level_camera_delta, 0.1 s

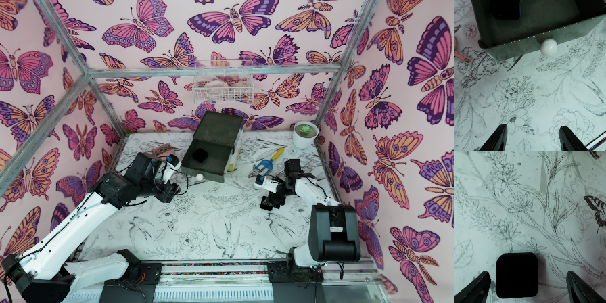R 163 823 414, -46 86 23, 34 -7 94, 77. L -214 653 366, 31 83 47, 83 0 -56, 50. Camera 895, -2 78 63, 100 2 0

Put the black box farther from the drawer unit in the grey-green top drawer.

R498519489492499502501 L500500500500500500500
